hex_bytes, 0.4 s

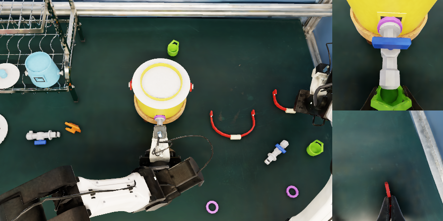R 473 851 448, 11 84 53, 98 1 -21, 5. L 24 832 274, 1 65 76, 100 -3 0, 35. Camera 866, 4 90 43, 100 -5 0

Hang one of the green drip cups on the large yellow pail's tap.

86B8157DA80385A801FFF8587E97EF8057D182ECB3
